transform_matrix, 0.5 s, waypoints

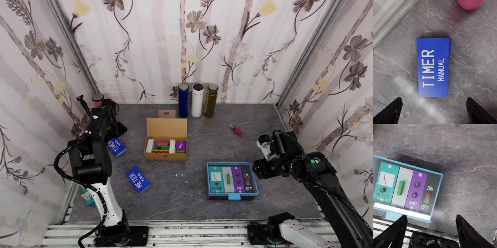R 202 -252 210, 39 10 -91, 25 -97 0, 68. L 418 412 96, 17 19 -97, 74 -67 -1, 85. Camera -116 62 882, 62 -2 -78, -1 -100 1
right matrix: 0.885 0.250 0.392 0.202 0.227 -0.968 0.104 -0.252 0.406 -0.003 -0.914 0.210; gripper: 0.068
left matrix: 0.651 0.741 0.167 0.418 0.715 -0.672 0.192 0.412 0.255 -0.005 -0.967 0.096; gripper: 0.085

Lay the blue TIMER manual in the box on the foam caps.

right matrix: 0.885 0.250 0.393 0.203 0.227 -0.968 0.105 -0.252 0.407 -0.003 -0.914 0.210
left matrix: 0.647 0.746 0.157 0.427 0.723 -0.666 0.186 0.427 0.244 -0.007 -0.970 0.049; gripper: 0.086
